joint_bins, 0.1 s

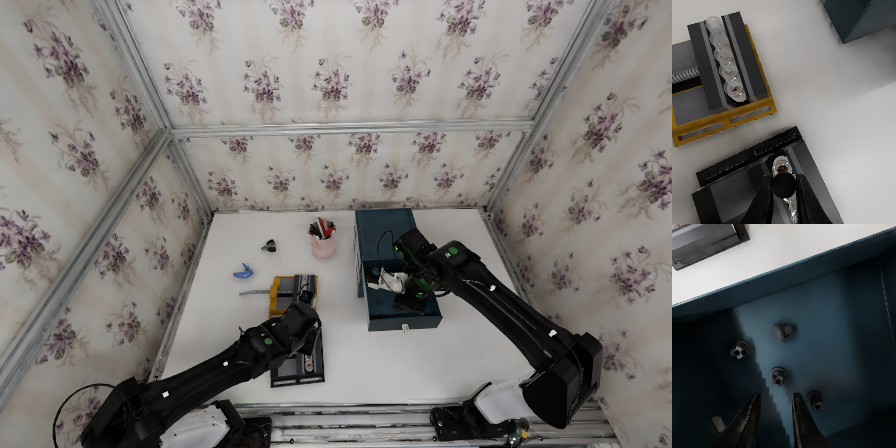R joints 29 85 80 -73 -7 -39, 243 -135 193, 14 23 -96, 94 -34 6, 24. L joints -48 68 37 -25 -13 -22, 225 113 91, 53 -23 -81, -37 -93 1, 15. Camera -114 34 904, 66 -2 -75, -5 -100 -2

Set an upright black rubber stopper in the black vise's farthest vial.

128 132 128 128 127 126 68 128 129 128 128 129 128 34
